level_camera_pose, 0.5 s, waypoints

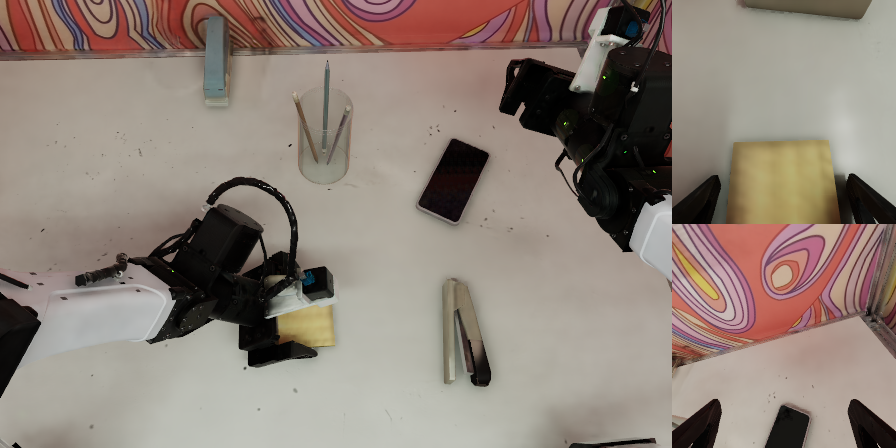R 282 491 466, -2 38 93, 96 25 -8, 92. L -15 708 228, 71 70 3, 6 -2 -100, 91. Camera 723, 3 88 47, 100 -4 0
R571623367498538593596525492092 L496677307571570503506498400091

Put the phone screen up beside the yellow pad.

L497676307572569504506500400092
